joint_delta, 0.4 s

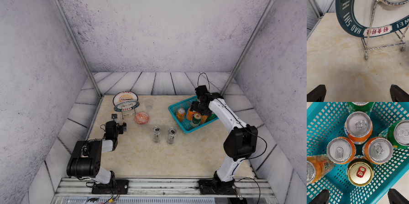R joints 12 104 97 -63 12 31, 419 -257 187, 37 -13 -92, -38 -92 -2, 78. L joints 1 88 24 35 -5 0, 384 325 81, 87 9 -48, 8 -100 -6, 88. Camera -125 53 898, 66 1 -75, 0 -100 -1

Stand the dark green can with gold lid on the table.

R498518497497492501501
